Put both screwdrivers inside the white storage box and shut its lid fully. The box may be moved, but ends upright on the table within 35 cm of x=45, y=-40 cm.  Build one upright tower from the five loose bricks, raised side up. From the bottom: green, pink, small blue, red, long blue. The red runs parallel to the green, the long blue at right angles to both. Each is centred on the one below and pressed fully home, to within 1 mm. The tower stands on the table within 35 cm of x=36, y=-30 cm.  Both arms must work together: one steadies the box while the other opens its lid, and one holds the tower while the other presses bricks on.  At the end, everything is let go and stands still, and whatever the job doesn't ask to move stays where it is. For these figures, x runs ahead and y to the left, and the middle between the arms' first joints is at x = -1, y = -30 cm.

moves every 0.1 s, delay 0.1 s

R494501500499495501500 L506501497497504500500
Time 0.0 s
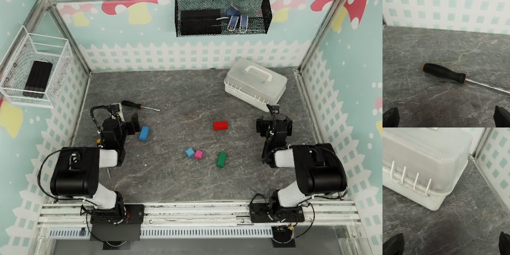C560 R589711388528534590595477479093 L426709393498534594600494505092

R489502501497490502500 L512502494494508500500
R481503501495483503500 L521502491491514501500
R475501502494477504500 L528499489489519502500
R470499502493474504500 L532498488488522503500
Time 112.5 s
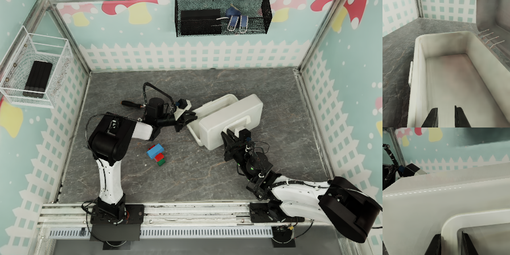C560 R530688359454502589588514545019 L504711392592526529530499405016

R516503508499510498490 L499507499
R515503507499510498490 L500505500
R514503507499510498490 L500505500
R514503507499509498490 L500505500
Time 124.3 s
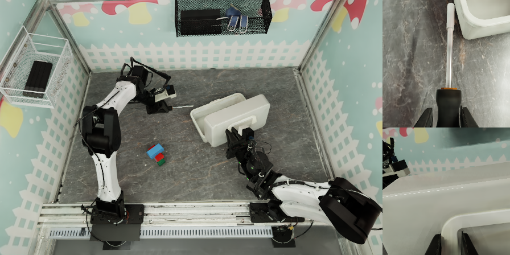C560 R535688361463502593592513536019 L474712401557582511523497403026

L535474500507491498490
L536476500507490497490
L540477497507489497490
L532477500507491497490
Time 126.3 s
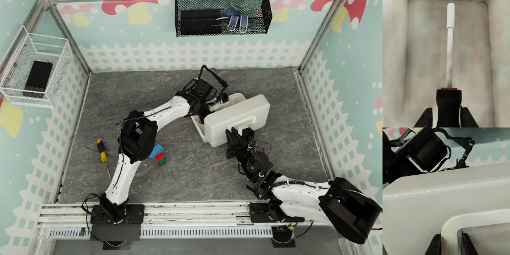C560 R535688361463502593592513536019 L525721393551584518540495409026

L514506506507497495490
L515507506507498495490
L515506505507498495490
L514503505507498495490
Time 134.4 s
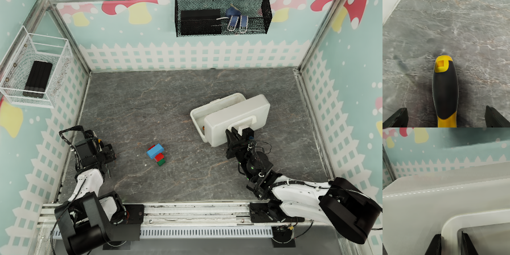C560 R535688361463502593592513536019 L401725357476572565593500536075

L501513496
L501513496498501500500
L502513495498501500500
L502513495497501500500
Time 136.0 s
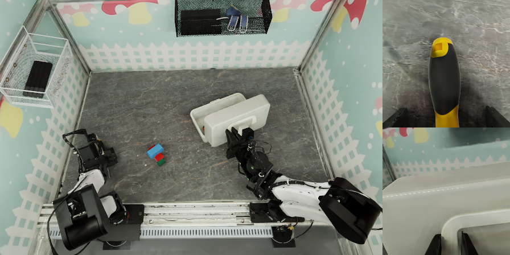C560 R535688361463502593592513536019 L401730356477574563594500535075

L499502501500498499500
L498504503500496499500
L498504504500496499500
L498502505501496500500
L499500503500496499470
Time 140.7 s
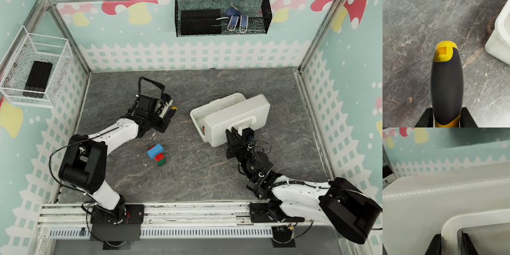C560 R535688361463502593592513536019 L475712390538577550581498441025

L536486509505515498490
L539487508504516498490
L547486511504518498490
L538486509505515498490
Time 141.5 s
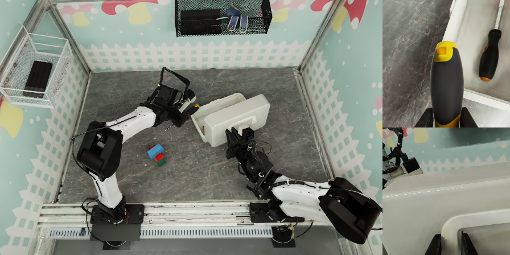C560 R535688361463502593592513536019 L498710393551577538562498422025

L538489505504515497490
L539490506503514498490
L546490510503515498490
L550492511503513497490
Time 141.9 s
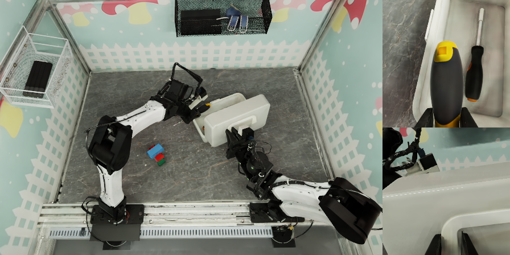C560 R535688361463502593592513536019 L509709395555577532552498415025

L549494510503511497490
L544496509502509497490
L542500511502506498490
L542503513502504498490
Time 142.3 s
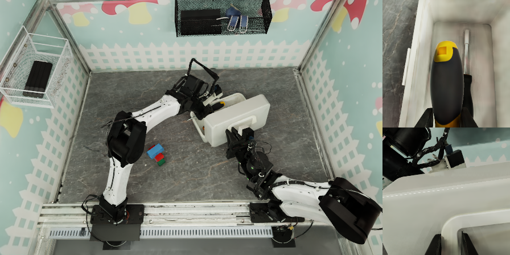C560 R535688361463502593592513536019 L523709398558577527545498411025

L537503513503502498490
L526513509502501498490
L514522507
L508517507503499497490
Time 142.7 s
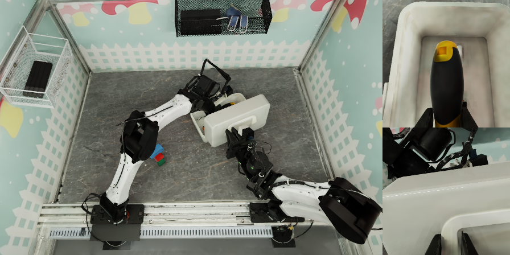C560 R535688361463502593592513536019 L533715398559577524541497409025

L507518509504499497490
L507518508504499497490
L506521508504499497490
L504522507503499498490
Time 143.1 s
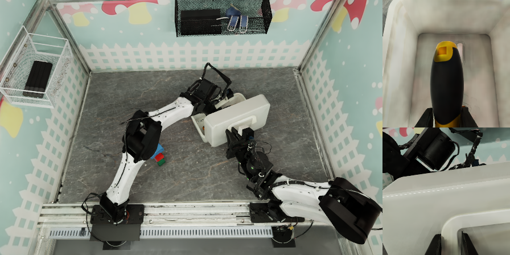C560 R535688361463502593592513536019 L533720399559577526542498409025

L504518507503499497490
L505512507503500497490
L505510506503500497490
L505511506503500497490
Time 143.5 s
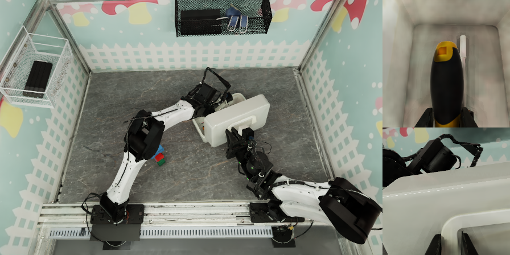C560 R535688361463502593592513536019 L533725399559577526542498409025

L505510505503500497490
L505511506503500497490
L504511505503500498490
L503511504
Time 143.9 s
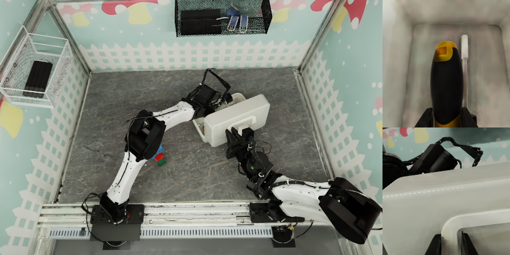C560 R535688361463502593592513536019 L534726400560576527542499409025

L502511503
L501509503
L501509503
L501508502
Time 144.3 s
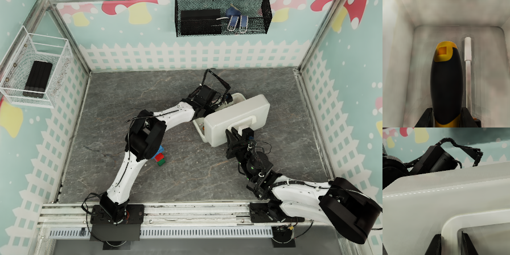C560 R535688361463502593592513536019 L534726401560575528542500409025

L500507500
L499507500
L498506499
L498506498
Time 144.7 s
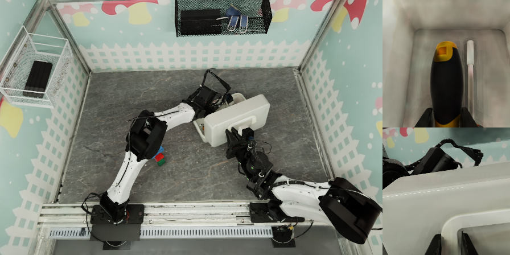C560 R535688361463502593592513536019 L535727401561574529542500409025

L498506497
L498505497
L497505498
L498505497
L498505497
L498505497
L497505498
L497505498
L498505497498500501518
L498504497498500501518
L498504497498500501516
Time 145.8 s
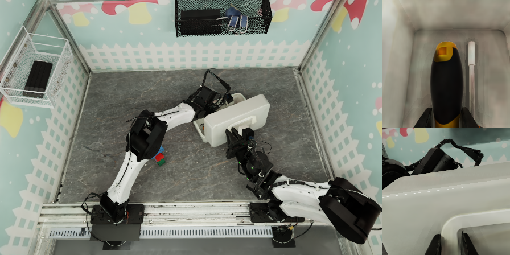C560 R535688361463502593592513536019 L535728401561574528542500409041

L499501499
L503490503
L504489504502500498500
L498477502502500498500
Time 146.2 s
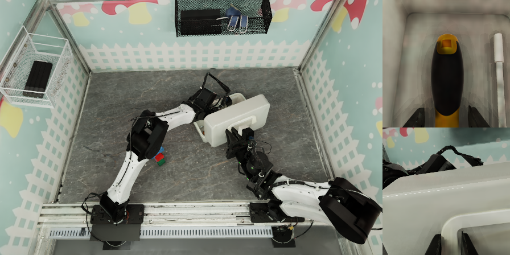C560 R535688361463502593592513536019 L534731400559576526542498409042

L491465500502500498500
L484454497502500498500
L477443495503500497500
L477433498505500495500
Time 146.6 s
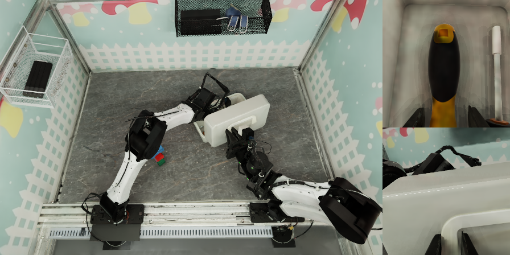C560 R535688361463502593592513536019 L529729396556580523543496410042

L478428499507501494500
L478429497507501493500
L475434493506502494500
L483448495506502495500
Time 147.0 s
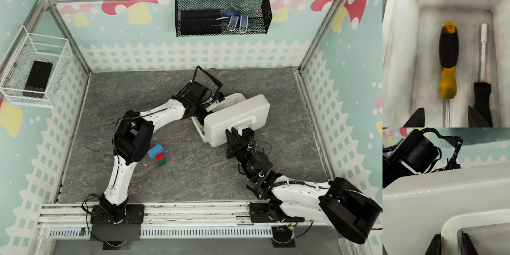C560 R535688361463502593592513536019 L521716394557579524544496410042

L481451497506502495500
L477452496506502495500
L469449493505501495500
L476450497506501494500
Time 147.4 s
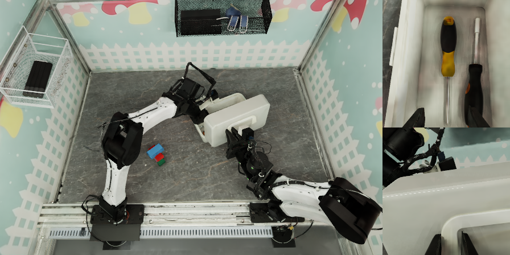C560 R535688361463502593592513536019 L513710392556580523543496410042

L479444505507501493500
L481444511507502493500
L478441515507502494500
L484442515508502494500
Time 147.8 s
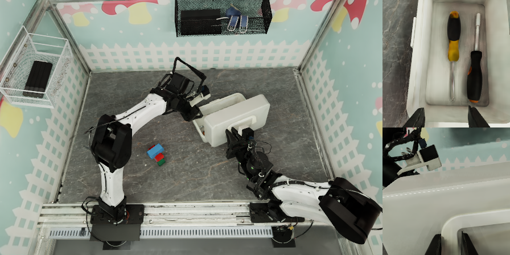C560 R535688361463502593592513536019 L504703393556580523545494411042

R499495502 L481441510509502493500
R498491504500500501490 L475445503508502493500
R497486505 L467442501508502493500
R497486505500500502490 L475445503509501493500
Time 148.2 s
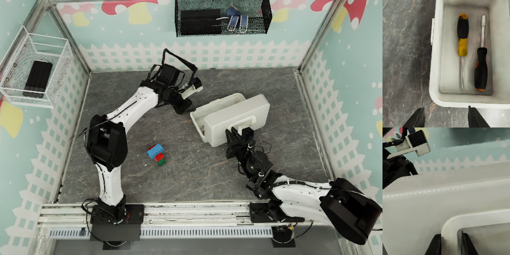C560 R535688361463504593592513536019 L496695396557579523545494411042

R496487506499499501490 L476453494510502493500
R495486507498499501490 L476462484510502493500
R494485509497499500490 L470469476510502492500
R495486507 L477470485510501493500
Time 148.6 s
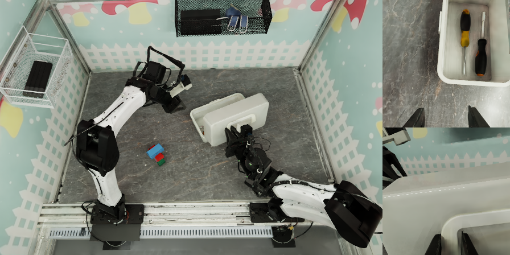C560 R534688363464509593593513535019 L486692390558578524546493412042

R494486508498498501490 L487478487512502493500
R493486509497498500490 L495488483512502493500
R492485511496498500490 L494499474510502493500
R493486509497498500490 L497490485511502493500
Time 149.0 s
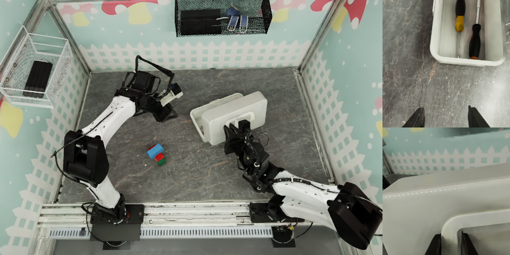C560 R533687365464515592593513534019 L480697381558578523547491412042

R491486512495499499490 L502486492514501493500
R489485517492499498490 L504488493515501493500
R486485522489499497490 L504487494513501493500
R486486523488499496490 L505480503512500494500
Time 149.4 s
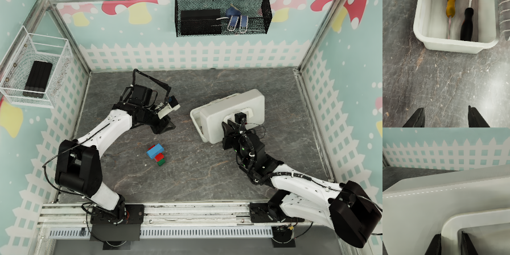C560 R530686370466527590594512532019 L478703374559577523546492412042

R487488521487499496490 L508472512513500494500
R488488520487499496490 L508472511512500494500
R489489520486499495490 L506473509510500494500
R490489520486499495490 L505474508509500495500
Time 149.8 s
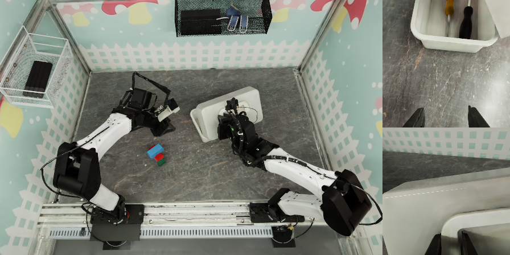C560 R528686376470545584595510529019 L479701375560575526546495411042

R490489521486498495490 L504477507508500495500
R490490521486498495490 L504484505505500496500
R489491522486498495490 L503491504503500498500
R489492522486498495490 L502496502
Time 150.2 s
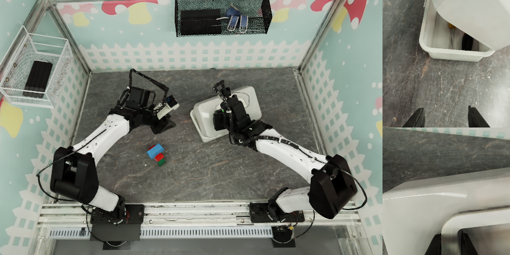C560 R525688382475565572596508527019 L480696377563571531546499411042

R489493521486498495490 L501498501
R490494520486499495490 L501498501
R490495519487499495490 L501498501
R490496519487499496490 L501498501
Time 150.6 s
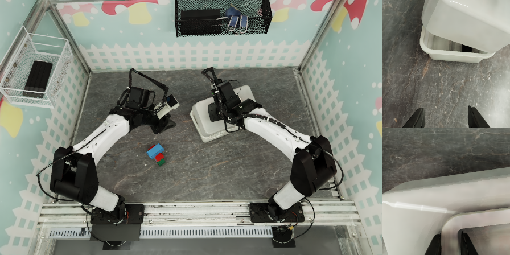C560 R523692388481581556597505525019 L480696377563571532546499411042

R491498518488499496490
R491499518488498496490
R491500516488498496490
R491501514488497496490
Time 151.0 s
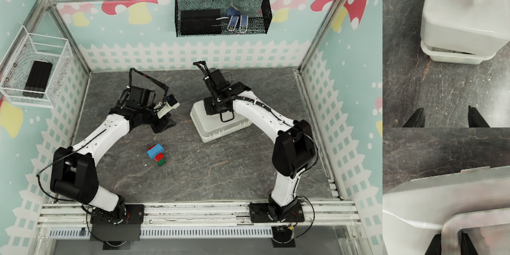C560 R521696392488591540597502524019 L480695377563571532546499411042

R493502509488497495490
R495503505488496495490
R495504500492495497490
R494504498496493498490
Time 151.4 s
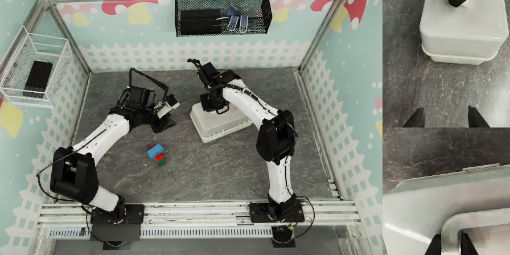C560 R520700394494597525597500525019 L480695377563571532546499411042

R494504498499494500490
R494503499500494500490
R495503500500494500520
R495503500500494500520
